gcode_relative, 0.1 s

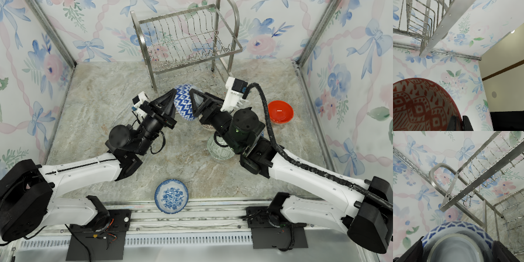R 293 -42 326, 84 54 2, 39 -58 -71, 69. L 293 35 335, 74 -56 37, -10 45 89, 6. Camera -105 -19 836, 48 -2 -88, -2 -100 1

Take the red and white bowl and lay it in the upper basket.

T1 G91 G1 X1.4 Y-1.5 Z0.0 A0.0 B0.0 C-0.7 S68.4
T2 G91 G1 X0.0 Y0.0 Z0.0 A0.0 B0.0 C0.0 S0.0
